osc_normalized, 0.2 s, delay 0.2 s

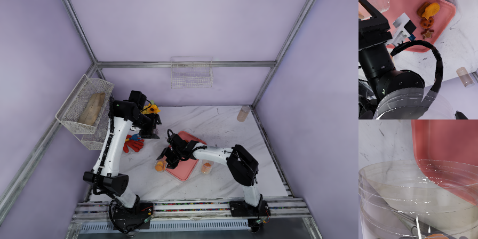R 227 160 82, -8 71 -70, -48 -64 -60, 63. L 291 163 312, 20 -48 -86, 95 -12 29, 66. Camera -118 67 899, 63 -1 -78, -2 -100 0

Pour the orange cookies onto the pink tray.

[0.041, -0.100, -0.001, -0.027, 0.092, -0.092, -0.09, 0.000, 0.000, 0.000, 0.000, 0.000, 0.000, -0.07]
